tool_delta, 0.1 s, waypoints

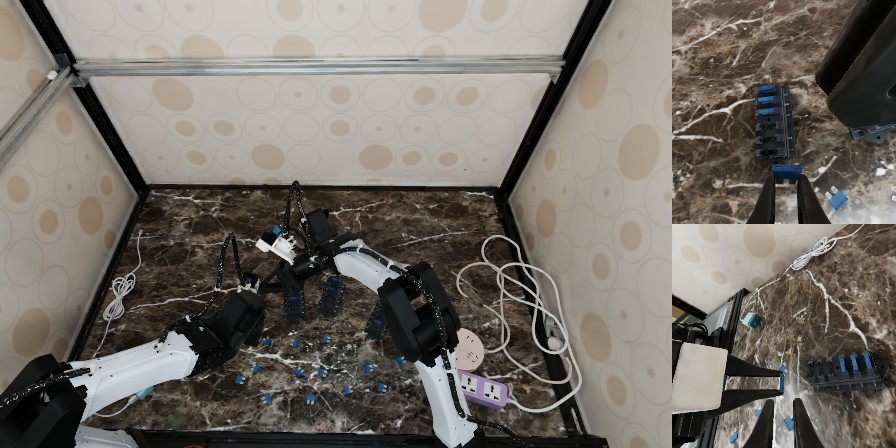R -168 794 445, -87 43 -23, 6 57 82, 15. L -213 842 396, -1 74 67, 97 18 -19, 15. Camera 929, -1 79 62, 100 1 0

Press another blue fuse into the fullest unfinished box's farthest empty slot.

R500500500499500499501 L537504488500514493494
